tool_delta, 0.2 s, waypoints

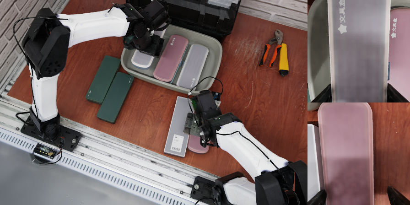R 177 865 294, 9 94 33, 97 0 -26, 87. L -25 805 577, 12 94 32, 94 0 -35, 74. Camera 898, 0 91 41, 100 0 0

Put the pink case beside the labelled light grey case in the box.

R495482505500498498501 L485500542500498502489
